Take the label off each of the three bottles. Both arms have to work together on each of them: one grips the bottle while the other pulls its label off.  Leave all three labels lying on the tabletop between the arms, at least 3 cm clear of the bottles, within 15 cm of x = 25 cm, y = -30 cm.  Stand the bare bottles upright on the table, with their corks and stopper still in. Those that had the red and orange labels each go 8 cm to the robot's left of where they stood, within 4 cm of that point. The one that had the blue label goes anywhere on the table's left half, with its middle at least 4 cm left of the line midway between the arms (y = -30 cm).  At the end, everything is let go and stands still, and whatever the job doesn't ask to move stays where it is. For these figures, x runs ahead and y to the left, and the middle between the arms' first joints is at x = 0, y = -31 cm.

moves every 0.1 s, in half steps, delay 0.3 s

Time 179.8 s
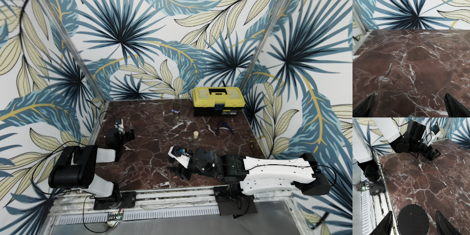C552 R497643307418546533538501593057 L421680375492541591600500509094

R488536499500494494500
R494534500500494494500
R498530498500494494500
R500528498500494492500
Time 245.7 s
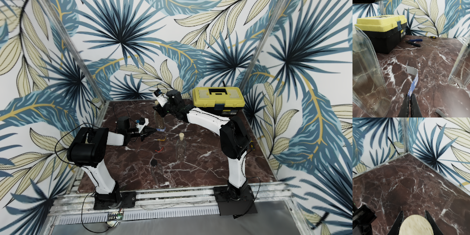C552 R473645392426542552558502581027 L473671367596517524525498403002

R498500502502498500523 L557538477495500520498
R498500502502498500523 L567548475495498524498
R498500502502500500521 L549542486497494522498
R504486494502500500516 L545546490497492522498
R510472490504500500515 L546550492497490524498
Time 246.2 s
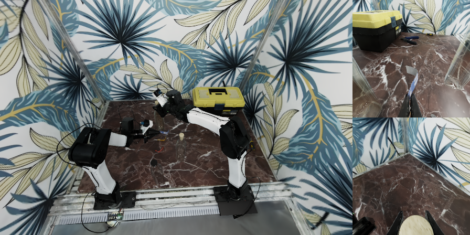C552 R473646393426542552558502581038 L480674363596521520521498402002

R512472491504500500508 L540546494499490522498
R529464479 L545556490497492522498
R546456466 L540566494495490522498
R564438453 L526570501495490518498
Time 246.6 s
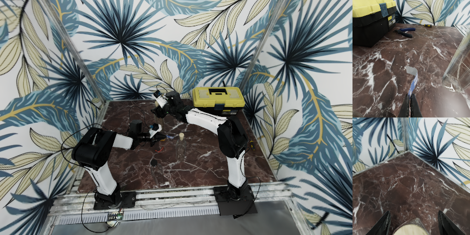C552 R472648393426543552558502581063 L490680359593531519520498402002

R574416449506500504500 L512572507495492512498
R562420457506498504500 L497552514500490508498
R562428453504496502500 L495540516502492504498
R563446445 L497530514504492502499
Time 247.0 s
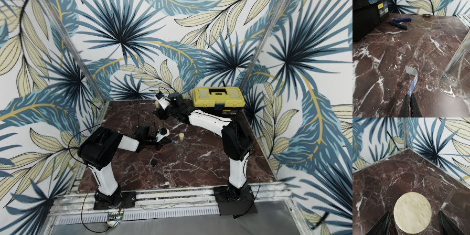C552 R477647389427544552559503581063 L497687355591539517519498402002

R552468448498494496500 L499524514504494502499
R536474462 L497520512502494502517
R519480473 L497516512502494502517
R513494479 L497516512500494502513
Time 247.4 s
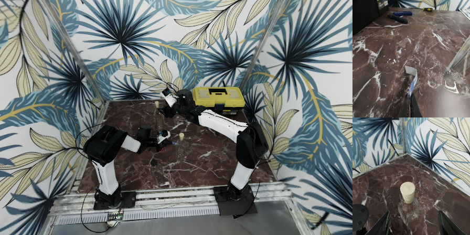C552 R487637384427541554560502580063 L497692355590540518521498402002

R513494479 L498516510
R513492481 L498518510
R513492481 L498514508
R511488482 L492496504
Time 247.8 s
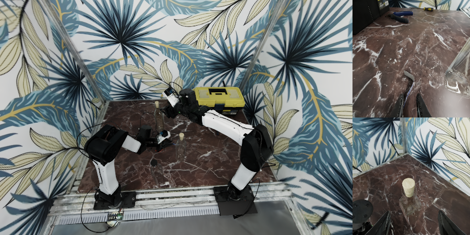C552 R488635383426541554559501580063 L497692356590540519521499402018

R507486488 L488478501
R502490494 L482458499500500500539
L478444497500500498539
R500504500 L480436495502500498520
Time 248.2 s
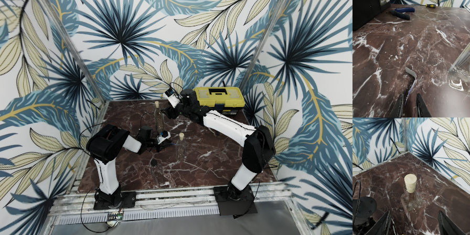C552 R489635381426542552558501581063 L496694356589542520523499403018

R500504502 L488452489
L493464486
L493472484496506500500
L493470486496506500500
